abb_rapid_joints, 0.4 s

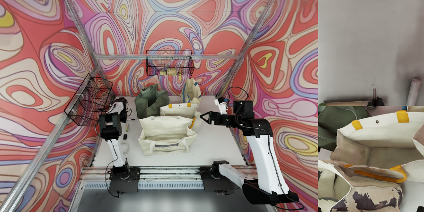R joints 3 60 83 -70 -31 11, 234 -209 349, 57 54 -62, 24 -83 -50, 92. L joints 6 119 91 -61 -13 -86, 391 390 55, -2 22 -97, 100 6 -1, 2. Camera -124 67 893, 63 1 -77, 0 -100 -1
T_ROB_R: MoveAbsJ [2.9,59.6,82.9,-70.0,-30.6,11.0], vmax, fine, tool0;
T_ROB_R: g_MoveTo 92.4;
T_ROB_L: MoveAbsJ [6.2,119.3,90.8,-60.6,-13.1,-85.7], vmax, fine, tool0;
T_ROB_L: g_MoveTo 1.5;

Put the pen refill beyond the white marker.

T_ROB_L: MoveAbsJ [5.4,119.7,92.0,-59.6,-14.1,-79.1], vmax, fine, tool0;
T_ROB_L: g_MoveTo 0.0;
